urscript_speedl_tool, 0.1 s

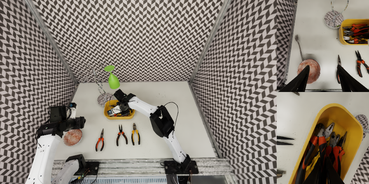R -148 796 471, -36 91 21, -42 -36 83, 14. L -383 686 335, -1 82 57, 100 0 2, 67. Camera 869, -1 77 64, 100 1 0

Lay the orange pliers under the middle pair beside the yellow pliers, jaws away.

speedl(in_tool([0.023, 0.042, -0.120, -0.03, 0.22, 0.30]), a=5) # right
rq_move(255) # right
speedl(in_tool([0.000, 0.000, 0.000, 0.00, 0.00, 0.00]), a=5) # left
rq_move(76) # left
